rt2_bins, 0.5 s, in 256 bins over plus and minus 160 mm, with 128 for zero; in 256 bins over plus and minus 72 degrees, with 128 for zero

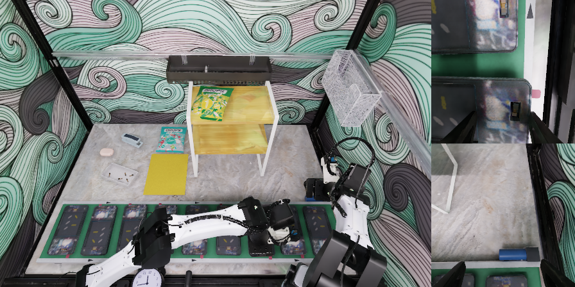R 314 -432 142, 69 1 -72, 0 -100 -1, 89. L 128 -217 72, 1 -24 -97, -100 3 -2, 57. Camera -130 -60 887, 65 -1 -76, 0 -100 1

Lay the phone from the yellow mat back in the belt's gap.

0 128 128 128 128 128 128 8 128 128 125 128 128 128 208
